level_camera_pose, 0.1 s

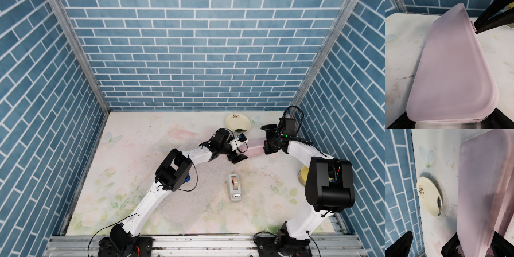R 359 785 594, -15 72 67, 15 69 -71, 93. L 265 872 574, 88 44 19, 22 -1 -98, 85. Camera 887, 0 77 64, 100 0 0
R590696398485572567515569429093 L566718393588544519522499402085

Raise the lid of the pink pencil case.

R589695400485572568515569430093 L566718394588544519522499402080
